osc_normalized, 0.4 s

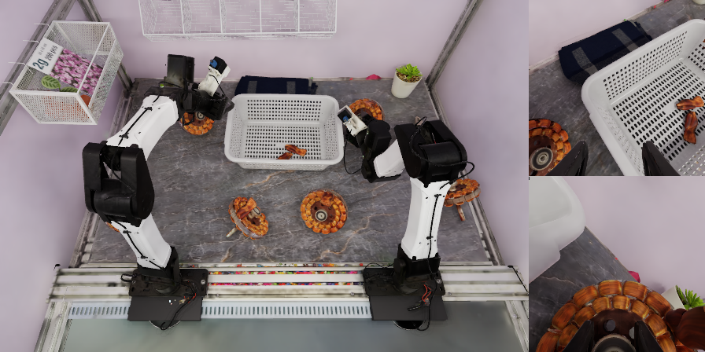R 510 -252 78, 98 4 -18, 16 -68 71, 31. L 459 169 201, 58 -49 -65, -62 -78 4, 44. Camera -189 42 872, 51 1 -86, 0 -100 -2

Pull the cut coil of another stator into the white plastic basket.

[0.065, 0.004, 0.186, -0.008, 0.004, 0.004, 1.00, -0.078, -0.149, 0.105, -0.187, 0.237, -0.100, 0.04]
